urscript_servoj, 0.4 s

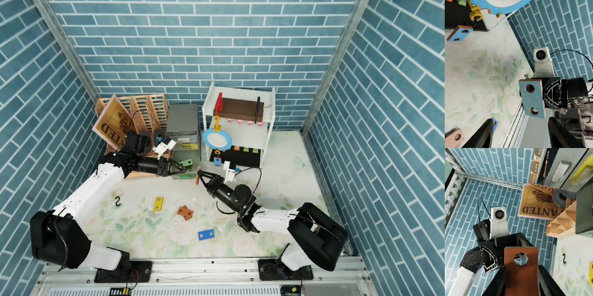R joints 47 83 28 63 -4 79, 277 10 247, 62 77 14, 24 -2 -97, 34. L joints -13 84 71 -42 62 -11, 291 83 259, 6 -92 -39, -44 -37 82, 59. Camera -128 -60 894, 64 -1 -77, -1 -100 1
servoj([0.8246, 1.4528, 0.4931, 1.0998, -0.0688, 1.3721]) # right
rq_move(161) # right
servoj([-0.2279, 1.4714, 1.2468, -0.7379, 1.0782, -0.1876]) # left
rq_move(92) # left

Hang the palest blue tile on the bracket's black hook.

servoj([0.8907, 1.3578, 0.5073, 1.1148, 0.1899, 1.5205]) # right
rq_move(177) # right
servoj([-0.3122, 1.2172, 0.9184, -0.0466, 1.1330, -1.0532]) # left
rq_move(91) # left
